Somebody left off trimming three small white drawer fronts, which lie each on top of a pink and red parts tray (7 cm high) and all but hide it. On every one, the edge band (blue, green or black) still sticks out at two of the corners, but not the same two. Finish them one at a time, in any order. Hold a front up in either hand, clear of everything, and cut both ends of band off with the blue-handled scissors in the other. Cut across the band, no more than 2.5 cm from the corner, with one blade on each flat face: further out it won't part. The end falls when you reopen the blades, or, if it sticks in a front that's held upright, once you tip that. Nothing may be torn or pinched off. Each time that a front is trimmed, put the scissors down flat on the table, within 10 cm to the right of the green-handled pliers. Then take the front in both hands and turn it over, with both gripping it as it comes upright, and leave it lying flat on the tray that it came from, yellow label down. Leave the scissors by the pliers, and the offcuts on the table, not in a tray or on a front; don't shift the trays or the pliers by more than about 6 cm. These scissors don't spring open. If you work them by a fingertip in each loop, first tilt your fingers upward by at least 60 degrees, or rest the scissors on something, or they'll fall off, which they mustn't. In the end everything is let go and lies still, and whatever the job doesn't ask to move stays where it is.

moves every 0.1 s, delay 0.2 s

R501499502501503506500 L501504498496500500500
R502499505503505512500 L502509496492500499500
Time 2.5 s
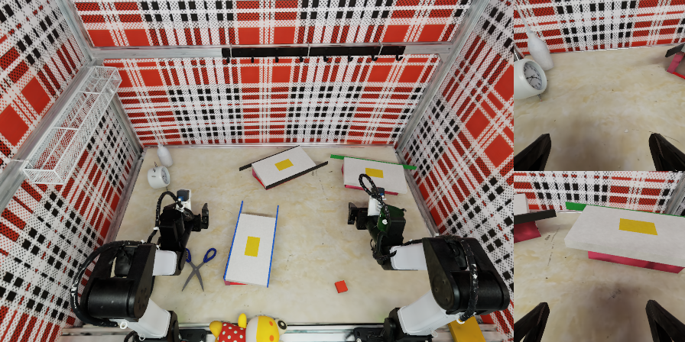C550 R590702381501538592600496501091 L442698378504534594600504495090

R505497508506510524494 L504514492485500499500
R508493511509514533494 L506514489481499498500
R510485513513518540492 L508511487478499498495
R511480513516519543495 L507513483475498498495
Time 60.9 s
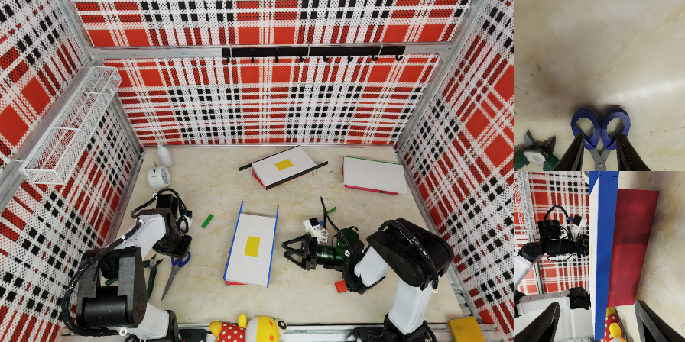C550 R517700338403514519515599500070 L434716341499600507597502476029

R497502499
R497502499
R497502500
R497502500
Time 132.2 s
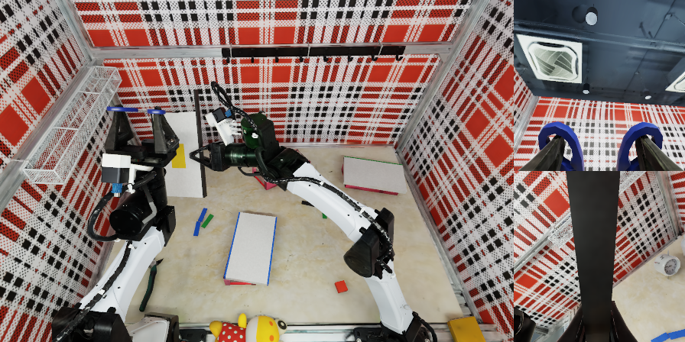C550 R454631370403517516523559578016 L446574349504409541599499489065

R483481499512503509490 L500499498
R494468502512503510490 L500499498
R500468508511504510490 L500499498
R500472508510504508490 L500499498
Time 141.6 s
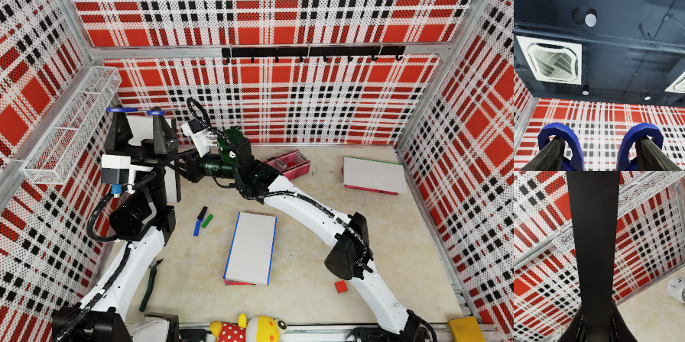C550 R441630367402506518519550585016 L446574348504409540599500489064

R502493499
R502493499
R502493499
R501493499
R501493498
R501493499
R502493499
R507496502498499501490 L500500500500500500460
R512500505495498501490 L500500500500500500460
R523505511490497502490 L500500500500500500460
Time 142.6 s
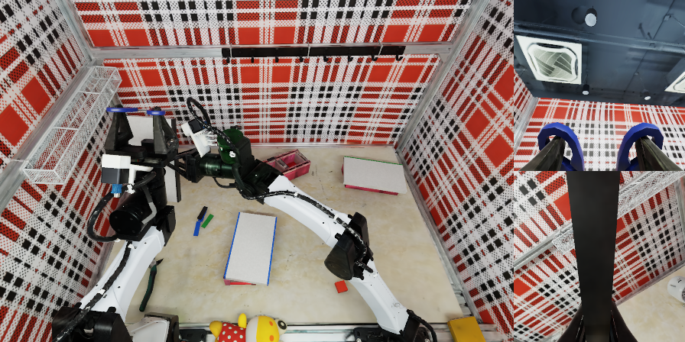C550 R441630367402506518519550585016 L446574348504409540599500489055

R533510516486496502490 L500500500500500500475
R541509517484495503490 L500500500500500500480
R544502515485494506490 L500500500500500500480
R545498509485492507490 L500507504495500501480
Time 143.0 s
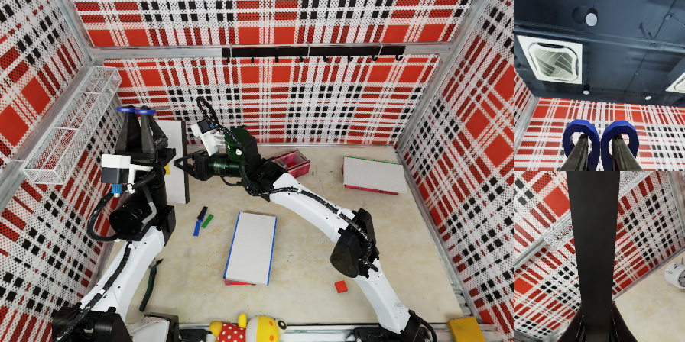C550 R447636372402510517520560578016 L446574348504409541599499489021

R545496503485491508490 L500514508490500502490
R547499500484490508490 L499529516481499504490
R549503499483490508490 L499544523473498506490
R551508499482491507490 L500558530467498508490
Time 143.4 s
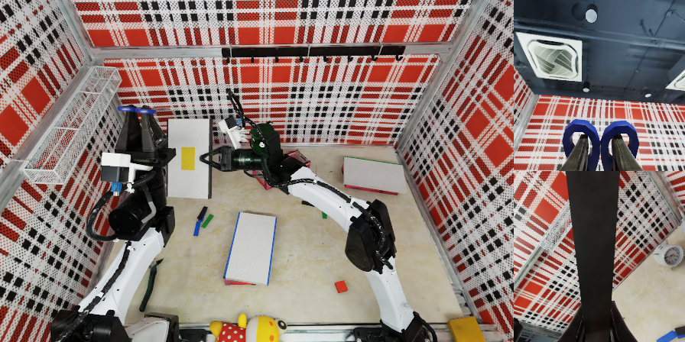C550 R461642380402511514517575564016 L446575349504410544599499489021

R553512499482491507490 L500566535463498508490
R554514497481492506490 L500573536462498509490
R554515495481492506490 L500577535461498509490
R554515493481492505490 L499581532461498509490
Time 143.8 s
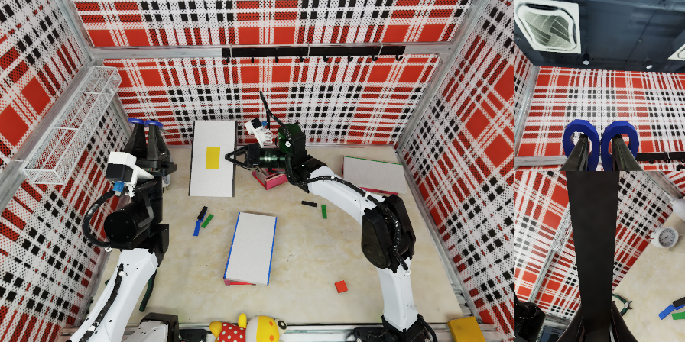C550 R478647384401508509511587548016 L445588354507426567600501491021

R554516491482492505490 L499582528462499509490
R554518490482492504490 L497584522463499509490
R554520489482492503490 L496584518463499508490
R554523488481493502490 L496584512464499508490
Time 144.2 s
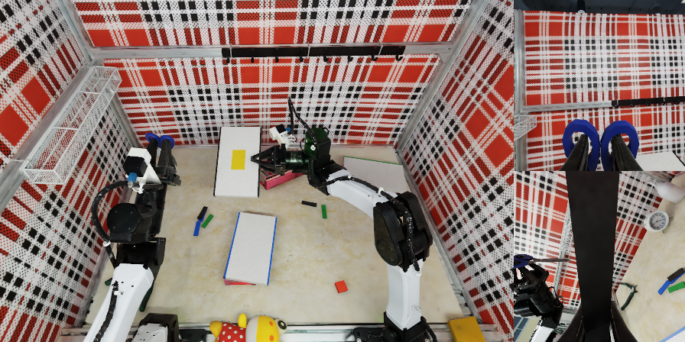C550 R496652387400504506505595530016 L445608362510457590600505492021

R554524487480494502490 L496583507464500507490
R548524485481494501490 L494582501465500507490
R542522485483494501490 L493581497465500507490
R531519485486495500490 L493578493466500507490
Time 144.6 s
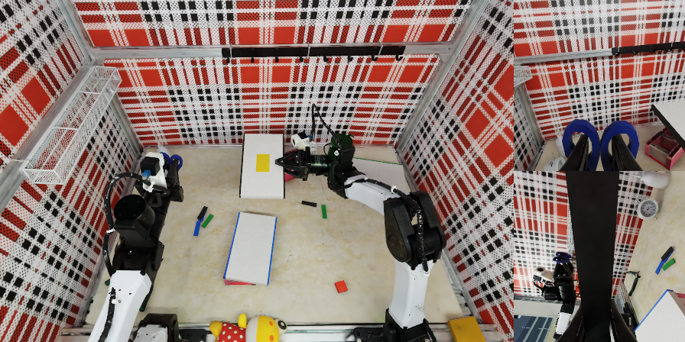C550 R514658388400501504502599514016 L443631366510493599599509490020

R524517485487495500490 L493574489466501506490
R513514486490496499490 L492570487467501506490
R507512487491497499490 L492567485467501505490
R503512489492498499490 L492560482469501505490
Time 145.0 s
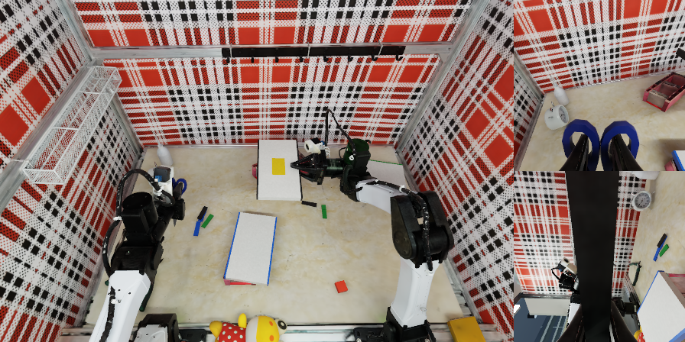C550 R524661387400500501500600504016 L441655364509531595599510487020

R502513490492498499490 L492554480470502504490
R502515492492499499490 L491552478470502504490
R502516492492499499490 L490551477470502504490
R502514494493499499490 L491550474469502503490
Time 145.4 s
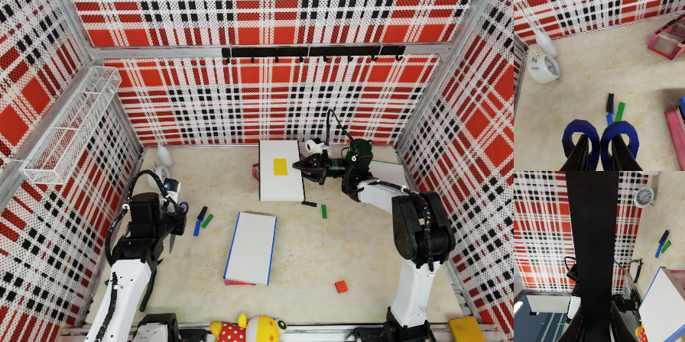C550 R525660385400499500499600504016 L439678357507566575598509483020

R502508497496499499490 L490549472469502503490
R501503499 L490546472471502503490
R501502500 L489545472472502503490
L490542475477501502490
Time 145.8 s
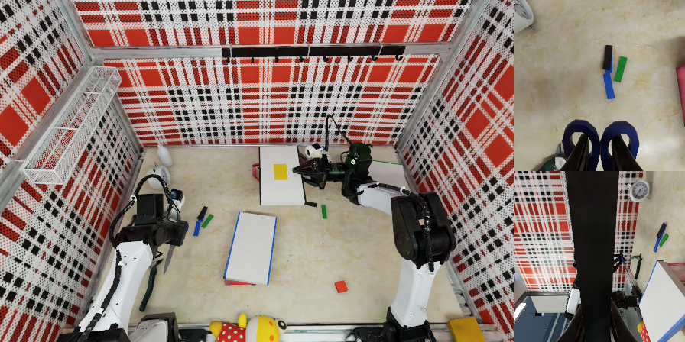C550 R525663384400500499500600499016 L437692350507586551598505479020

L490539479480501502490
L492536485487501502490
L494537487490500502490
L495536490494500501490
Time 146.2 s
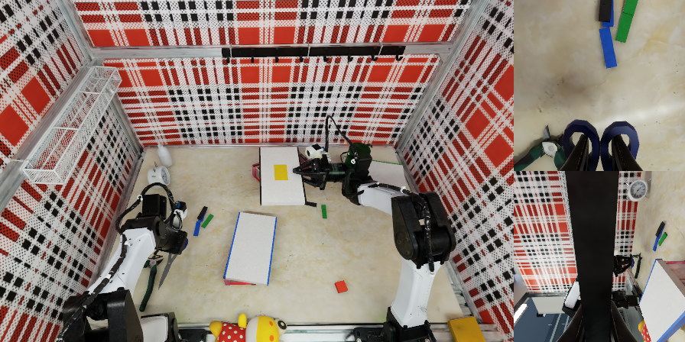C550 R525664384400501499501600497016 L435704344506596529597501476020

L495534493497499501490
L496528497
L496524499
L496520499
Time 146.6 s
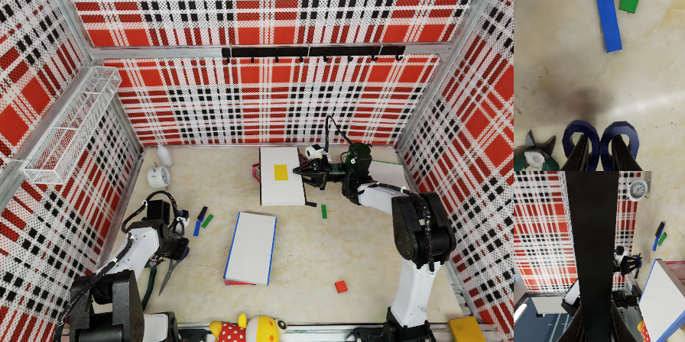C550 R525664384400501499501600497016 L435714341506597521597499475020

L496518498
L496514497
L496511496
L497509495499499500514
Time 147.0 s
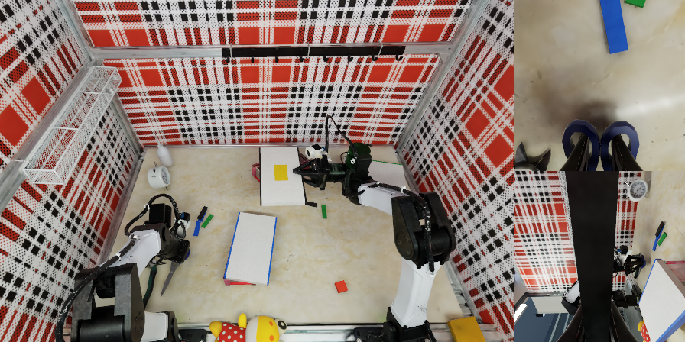C550 R525664384400501499501600497016 L434718342506597523597500475020

L497509494498499500508
L497509493498499500506
L498508493
L499506495
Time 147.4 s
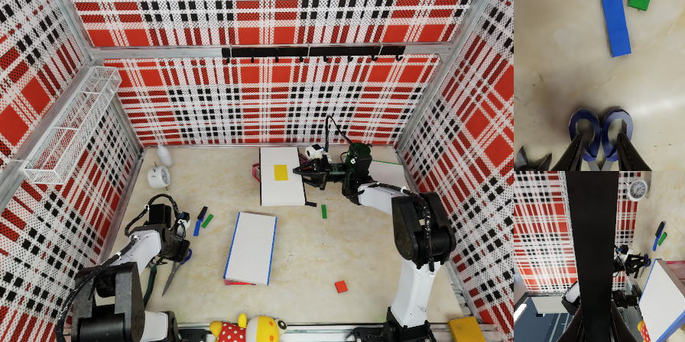C550 R525664384400501499501600497016 L434718342506597524597500475029

L499503498
L499502499
L500501498
L500501498
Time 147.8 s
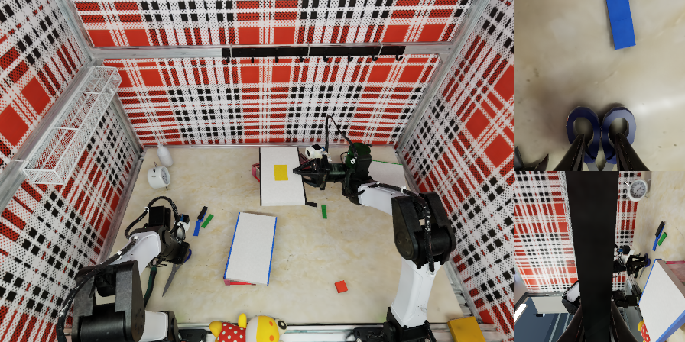C550 R525664384400501499501600497016 L434720341506597523597500476027

L500496496
L499492495
L499482493
L499473491
L499469493
L499469498
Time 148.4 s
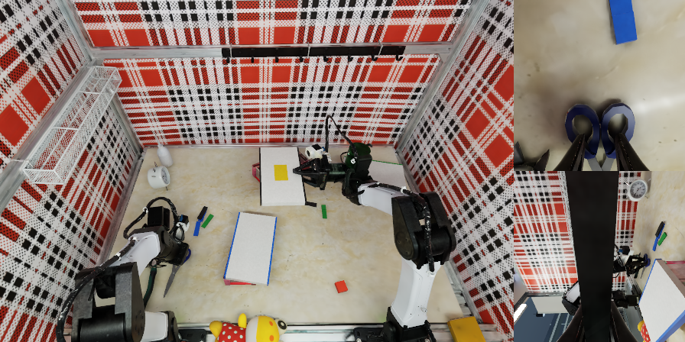C550 R525664384400501499501600497016 L433719340506597521597500476027

L500477500
L501485500
L501488502
L500488504
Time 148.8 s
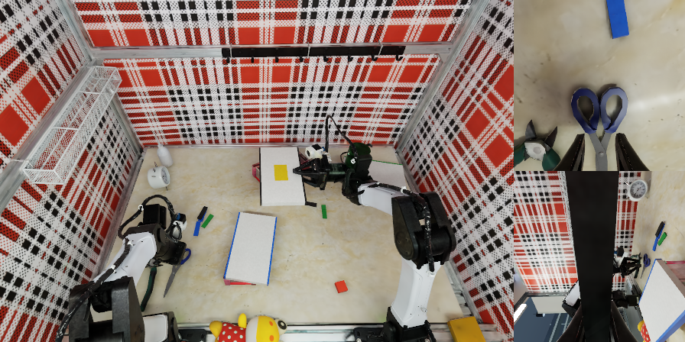C550 R525664384400501499501600497016 L433713338505598521597500476027

L500488506
L500488507
L500489506
L500493504
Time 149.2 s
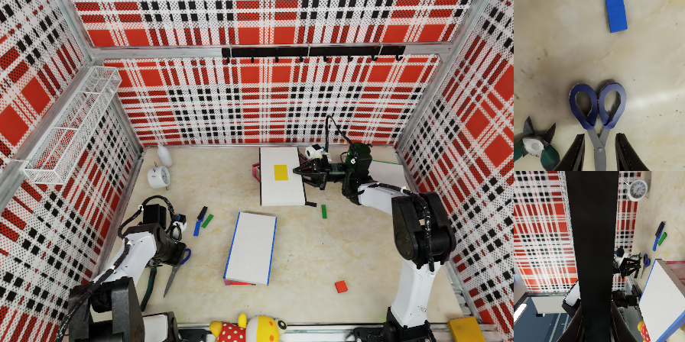C550 R525664384400501499501600497016 L433713337506598520597499476027

L501497501
hold
hold
hold
